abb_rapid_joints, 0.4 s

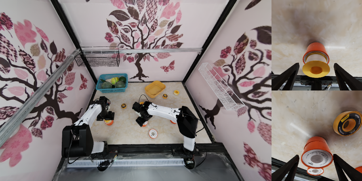R joints 54 114 85 -62 0 15, 212 -4 52, -1 -1 -100, 64 -77 0, 87. L joints 3 84 54 -62 1 1, 227 313 71, -2 0 -100, 3 -100 0, 88. Camera -57 63 797, 64 0 -77, -1 -100 -1
T_ROB_R: MoveAbsJ [54.2,114.1,85.1,-61.9,-0.2,14.9], vmax, fine, tool0;
T_ROB_R: g_MoveTo 87.2;
T_ROB_L: MoveAbsJ [3.3,83.5,53.8,-61.7,0.8,0.6], vmax, fine, tool0;
T_ROB_L: g_MoveTo 87.6;

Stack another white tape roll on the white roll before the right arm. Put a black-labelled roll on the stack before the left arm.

T_ROB_R: MoveAbsJ [59.6,94.3,68.4,-64.9,0.1,-6.2], vmax, fine, tool0;
T_ROB_R: g_MoveTo 88.2;
T_ROB_L: MoveAbsJ [-4.5,92.3,77.2,-75.5,0.9,-4.3], vmax, fine, tool0;
T_ROB_L: g_MoveTo 88.2;
